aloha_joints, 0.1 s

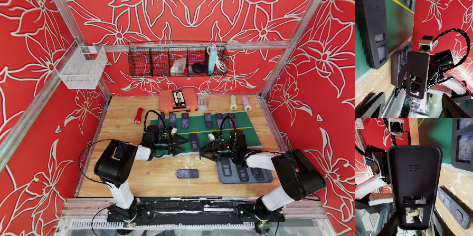R joints 22 93 31 30 -64 66, 252 -48 118, 2 98 -21, -9 -21 -97, 46. L joints -19 104 38 41 68 -74, 294 40 117, 3 -99 -16, 12 -15 98, 76. Camera -99 63 864, 61 2 -79, 0 -100 -2
[-0.329, 1.809, 0.668, 0.711, 1.180, -1.288, 0.82, 0.377, 1.621, 0.543, 0.523, -1.125, 1.150, 0.49]

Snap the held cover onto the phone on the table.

[-0.381, 1.877, 0.634, 1.156, 1.191, -1.522, 0.83, 0.406, 1.702, 0.528, 0.911, -1.168, 1.349, 0.01]
